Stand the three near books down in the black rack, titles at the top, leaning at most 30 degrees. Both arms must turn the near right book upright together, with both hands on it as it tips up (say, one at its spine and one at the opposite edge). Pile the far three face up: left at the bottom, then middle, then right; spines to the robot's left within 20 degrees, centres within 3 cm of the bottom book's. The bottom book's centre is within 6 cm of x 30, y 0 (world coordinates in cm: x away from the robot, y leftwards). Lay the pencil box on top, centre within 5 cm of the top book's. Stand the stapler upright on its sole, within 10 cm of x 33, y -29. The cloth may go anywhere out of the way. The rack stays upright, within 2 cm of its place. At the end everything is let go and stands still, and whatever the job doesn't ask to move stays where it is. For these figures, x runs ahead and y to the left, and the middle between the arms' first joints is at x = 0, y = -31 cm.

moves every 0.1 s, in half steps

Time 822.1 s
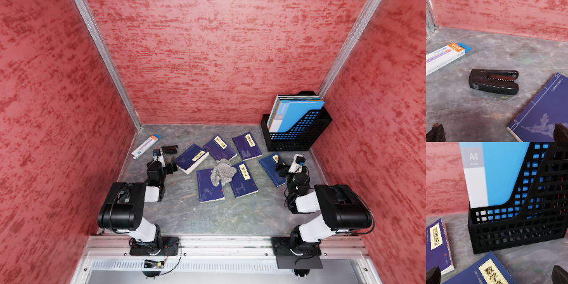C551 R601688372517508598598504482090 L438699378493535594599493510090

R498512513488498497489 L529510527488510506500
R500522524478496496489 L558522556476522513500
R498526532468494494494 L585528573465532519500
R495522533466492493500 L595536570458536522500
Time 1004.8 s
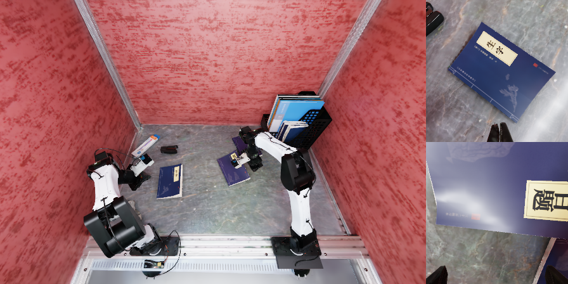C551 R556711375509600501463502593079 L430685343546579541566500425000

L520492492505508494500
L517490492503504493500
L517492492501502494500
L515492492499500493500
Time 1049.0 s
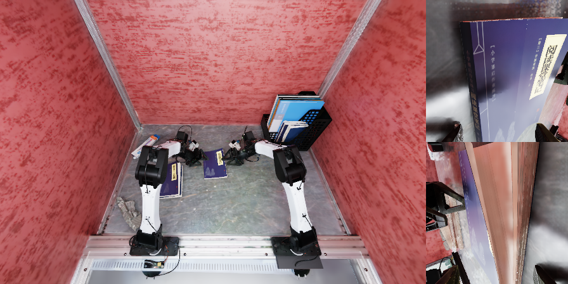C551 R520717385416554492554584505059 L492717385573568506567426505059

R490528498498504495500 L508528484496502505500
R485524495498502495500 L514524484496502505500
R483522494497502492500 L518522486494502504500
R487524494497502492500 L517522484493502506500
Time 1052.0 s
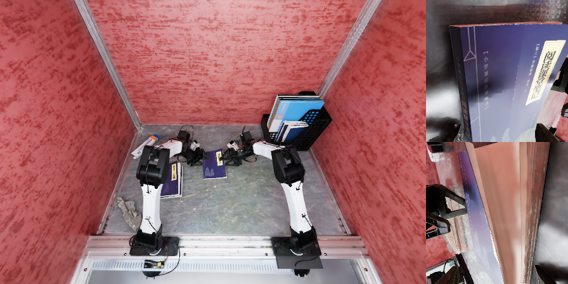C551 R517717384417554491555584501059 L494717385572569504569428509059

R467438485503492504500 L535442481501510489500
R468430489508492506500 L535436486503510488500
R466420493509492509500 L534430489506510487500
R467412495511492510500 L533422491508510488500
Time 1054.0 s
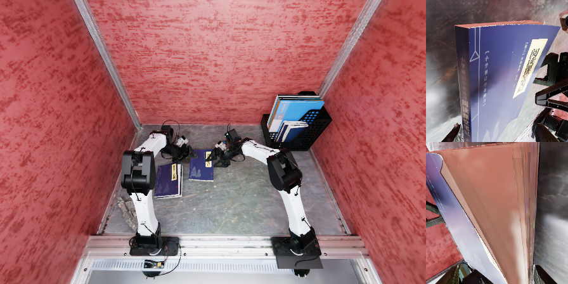C551 R498706374421560488561579494059 L476699376571570502570429504059

R416394504529494523500 L478462452501506483500
R416394504529494523500 L478464452501506483500
R416396504528494524500 L478464452501504485500
R415402502528494524500 L478466452499504484500
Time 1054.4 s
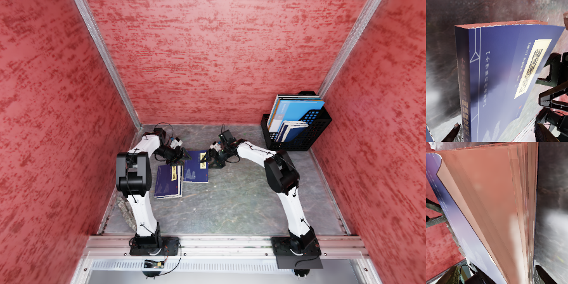C551 R491704372422561488562579496059 L469699373572570503569428504059

R416406500526494524500 L479466450498504486500
R416408500526494524500 L477468451498504486500
R415410502526494525500 L477468451498502486500
R413416501524494525500 L477468449498502486500
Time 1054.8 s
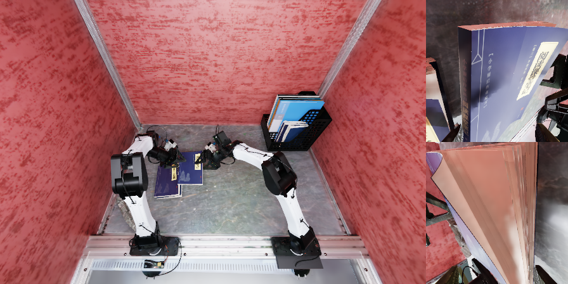C551 R484702368421561488561579497059 L462699369572569504569428505059

R414422499522496524500 L477468449498502486500
R414428499521496521500 L477468449499504488500
R414436495521494521500 L477468449497504488500
R414440495519494520500 L478468448497504488500
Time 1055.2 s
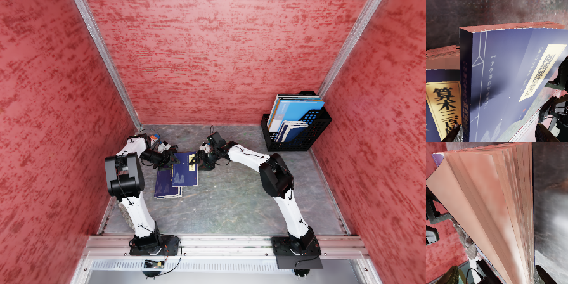C551 R477700366421560489561579499059 L454699367573569505568427506059

R415442493519494520500 L479470446496502489500
R416444491517496519500 L479470446496502489500
R418444492517496519500 L479470446495502491500
R418444492517496519500 L479468446495502491500
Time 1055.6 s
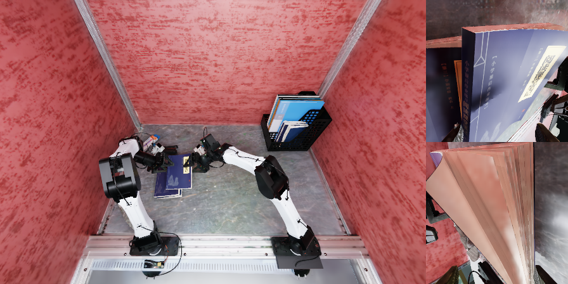C551 R470700362421561488561579500059 L447699363572569506568427506059

R418444492517496519500 L477470445494502490500
R418444490517496519500 L477470445494502488500
R418444490516496518500 L479470446494502488500
R421440494517496521500 L483472452494502488500
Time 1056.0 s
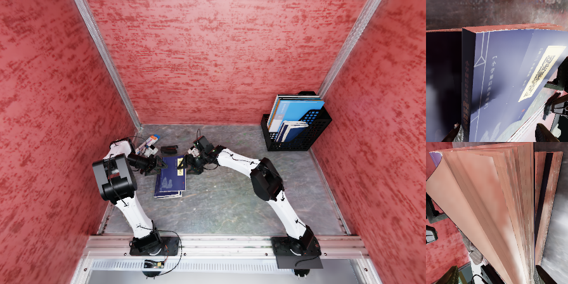C551 R462700359421560487561579501059 L439699360572569508569427506059

R424438497518496522500 L487474458496502489500
R432448499519496525500 L492488465496502489500
R434458500519496525500 L493502472498500490500
R440468500519496525500 L501512474496500489500
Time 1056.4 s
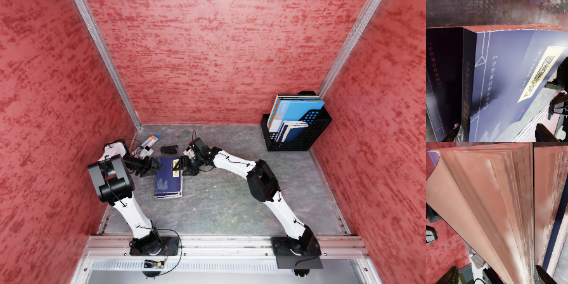C551 R457701358421559487560580503059 L434699358571569510569428504059

R445476503519494525500 L505522476494498488500
R454478505518496522500 L511528477492498489500
R457478506518496522500 L515528478490498489500
R464488501516496518500 L521524475488500488500
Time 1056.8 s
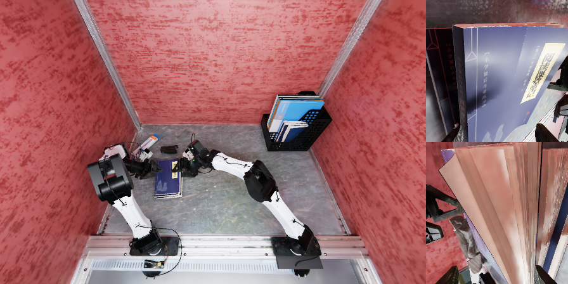C551 R456705358420559487559581504059 L433705358571570511570429504059

R470500497511496514500 L524522467485500484500
R477508498508494511500 L519520474485496489500
R483510499509494509500 L512518479488492492500
R486506502509494509500 L506512487491490496500
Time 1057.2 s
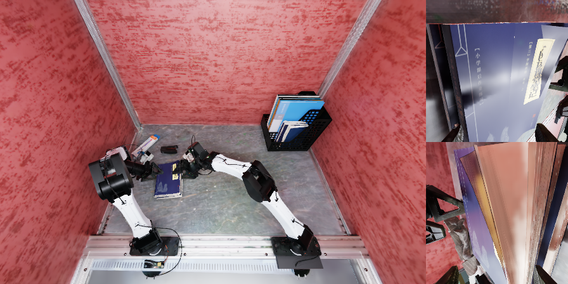C551 R456709358420559487559581503060 L433709358571570510570429506059

R488510501508494506500 L505514489490490498500
R495508502507494503500 L500506487491492496500
R503506504507494503500 L494500484491494496500
R508500506507496503500 L492498480492496494500
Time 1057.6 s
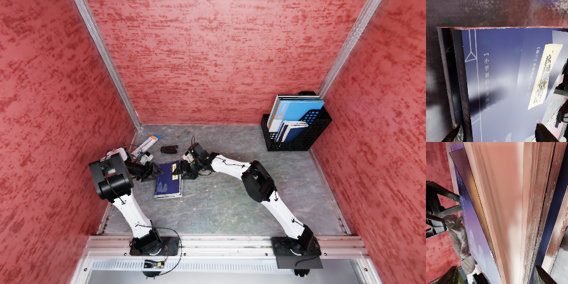C551 R456710357420559485559581505060 L433711358570570511570429508059

R512496508507498503500 L490496480494496495500
R513488510508498506500 L483492479494496495500
R507474512510498507500 L484488482494498495500
R502462519511500510500 L491490482494500495500
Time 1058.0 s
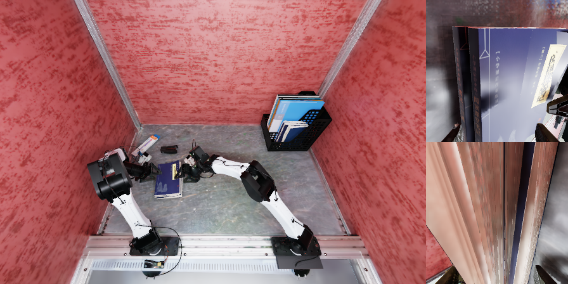C551 R458715355422561482561579504060 L430711358570570512570429509059

R499454521513500510500 L498490481493500497500
R496454522513500510500 L501492479493500497500
R497454521513500510500 L501492479493500497500
R497454521513502510500 L501492479493500497500
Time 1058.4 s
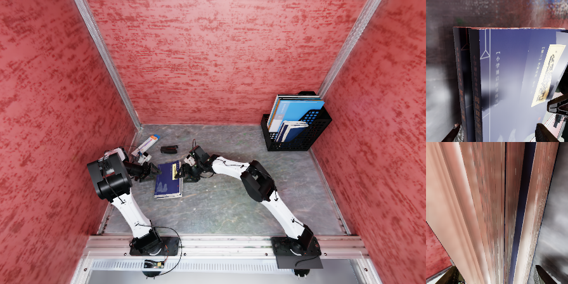C551 R458715355422560483560580505060 L430710358571570512569428510059

R497456521511502510500 L500492480493500497500
R497460516509502509500 L499494484
R496470509506500505500 L501496489
R496486503 L500498496
